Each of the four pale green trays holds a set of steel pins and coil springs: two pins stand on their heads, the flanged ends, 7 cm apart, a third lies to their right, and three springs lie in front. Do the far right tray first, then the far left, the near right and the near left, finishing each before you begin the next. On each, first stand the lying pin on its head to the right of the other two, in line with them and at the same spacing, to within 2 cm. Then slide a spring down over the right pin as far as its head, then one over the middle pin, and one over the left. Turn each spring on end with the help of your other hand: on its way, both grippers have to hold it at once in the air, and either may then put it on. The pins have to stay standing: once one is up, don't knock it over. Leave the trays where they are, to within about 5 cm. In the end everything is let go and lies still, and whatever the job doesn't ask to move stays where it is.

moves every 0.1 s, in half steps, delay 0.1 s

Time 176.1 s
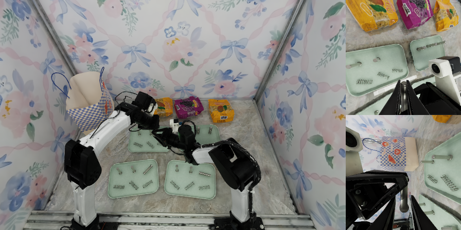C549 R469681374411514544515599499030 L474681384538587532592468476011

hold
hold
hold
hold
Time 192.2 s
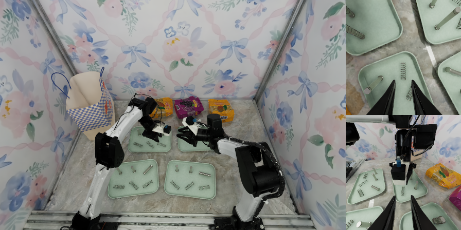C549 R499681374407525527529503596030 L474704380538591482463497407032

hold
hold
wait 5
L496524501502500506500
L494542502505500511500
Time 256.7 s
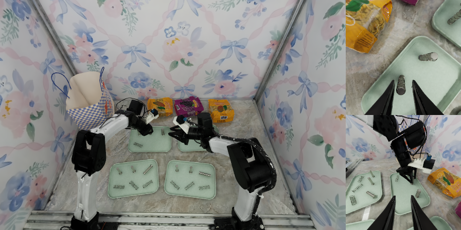C549 R489681377407525527527494596030 L460708399538588530565498424035

R500500500644464457500 L496412493502520501500
R500500500653462454500 L485418471501534502500
R500500500657460453500 L472432448497546503500
R500500500659460452500 L455456428495552506500
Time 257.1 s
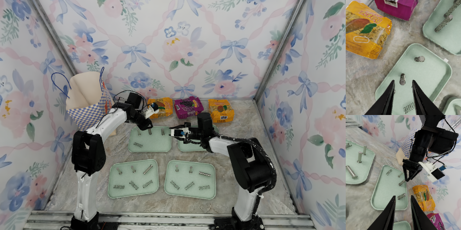C549 R489681377407525527504433574030 L461697399540587527557500418035

R499500498661458452500 L449458419497556503500
R499500498617470465500 L454456416501560502500
R500500500575480478500 L456462409502562501500
R500500500538490488500 L457472406500562500500
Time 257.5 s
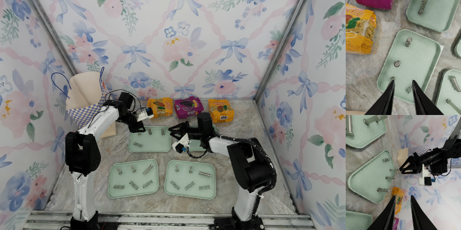C549 R489681377407525527479404516030 L452694391543589515535499406035

R500500500521494494500 L455478405500562500500
R499500498511496497500 L453480407500562500500
R499500498506498498500 L453480406500562500500
L458494423500562500500
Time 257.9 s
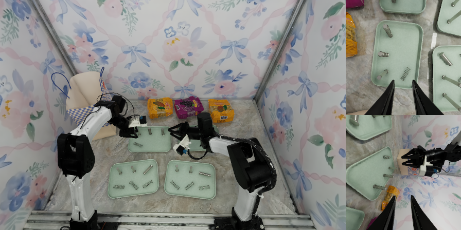C549 R489681377407525527475403503030 L444694380543590502507499400035

L463508440500562500500
L483520472499558498500
L496530493496552499500
L506536507494544500500
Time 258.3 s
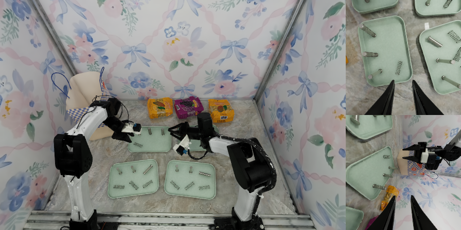C549 R489681377407525527475403502030 L439695376542591493479502402035

L503528497492532500500
L501516489490522503500
L501508489492518502500
L502508491492514502500
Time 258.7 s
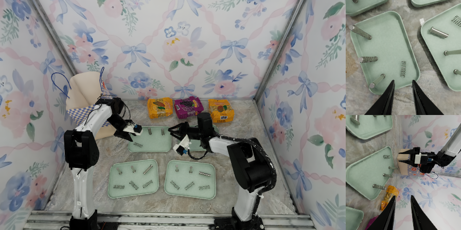C549 R489681377407525527475403502030 L439700380541590487465502406035

L503514489490512503500
L504516486489510503500
L505514488489510503500
L507514488489510503500
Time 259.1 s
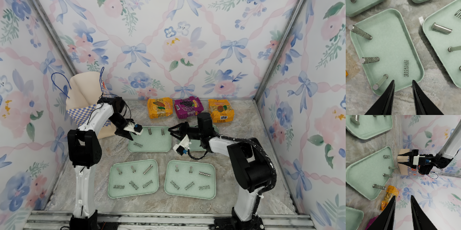C549 R489681377407525527475403502030 L440702382540591486461503408035

L504510484489508503500
L502506479489506503500
L501502475489504503500
L501502475490504503500
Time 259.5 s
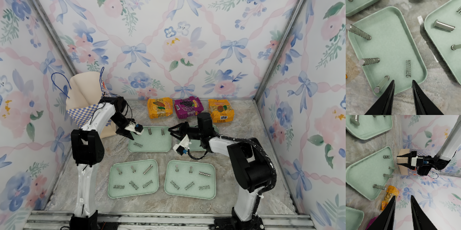C549 R489681377407525527475403503030 L440703384539591484458502409035

L501502477490502503500
L502502480492502502500
L502502485494502502500
L498502488
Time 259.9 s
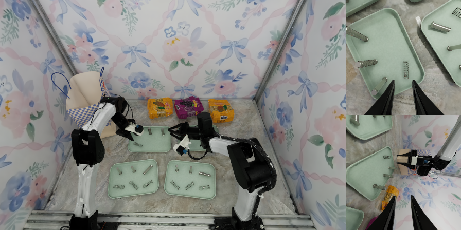C549 R489681377407525527475403503030 L440703382538591482457500410035

L498502492
L499500496
L499496502
L499496502
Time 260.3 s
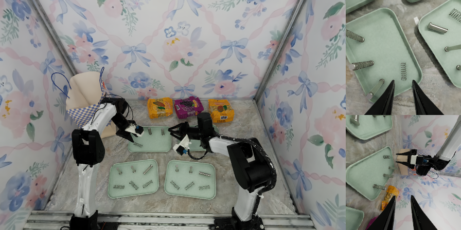C549 R489681377407525527475403503030 L440704380537590479457497410035

L501496502
L499496502
L499496502
L501496502
L501496502
L501496502
L499496502
L497516503502498499495
L494532502502498499495
L495540504
L498524513508496498500
L499514519510498499500
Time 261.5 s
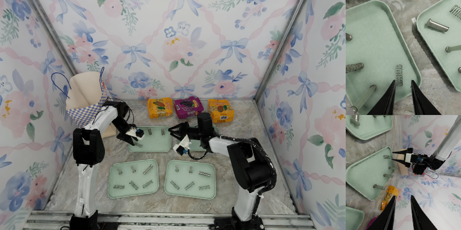C549 R489681377407525527475403503030 L440710378537590476456494410031

L500512521510498499500
L499512517510498499500
L500514513506498500500
L500514513506498498500
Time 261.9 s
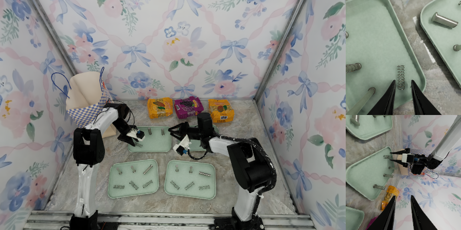C549 R489681377407525527475403503030 L440713378537590477456495410031

L498510515508498500500
L500514513506498498500
L499512511
L500504513506496498500
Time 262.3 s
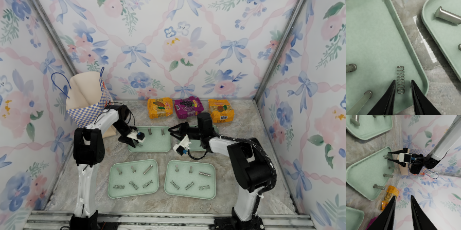C549 R489681377407525527475403503030 L440716379537590478456496410031

L499504511
L498500509
L499496511
L499496511
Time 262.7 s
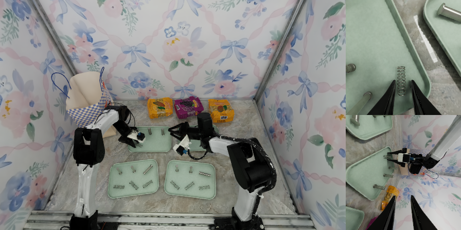C549 R489681377407525527475403503030 L440717379537590479456497410031

L498496509
L498496507
L498496507
L499494504
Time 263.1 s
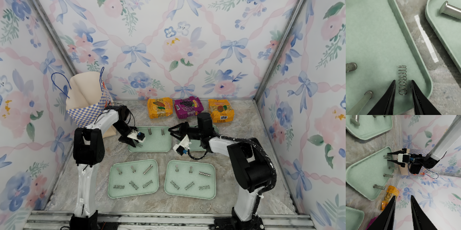C549 R489681377407525527475403503030 L440717380538590480457498410031

L501494502
L502494501
L502494501
L502496501
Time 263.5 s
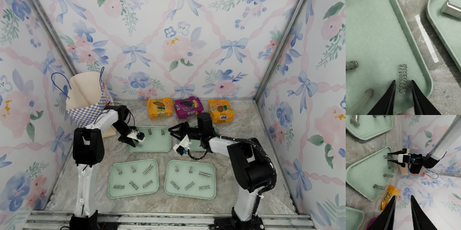C549 R489681377407525527475403503030 L440717380538591480458498409031

hold
hold
hold
L502500499500502500469
L502500499500502500469
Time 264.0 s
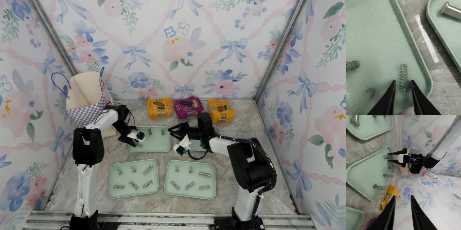C549 R489681377407525527475403503030 L440716380538590481458498409024

L500500500500502500484
L500500500500502500484
L500500500500502500484
hold
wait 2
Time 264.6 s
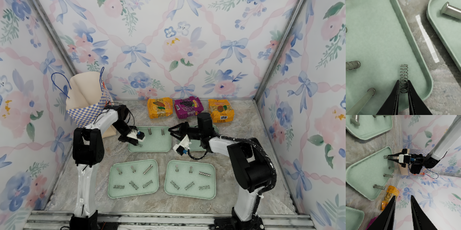C549 R489681377407525527475403503030 L440716380538590481458499409016

L501502498
L501502496
L499504498
L499504498
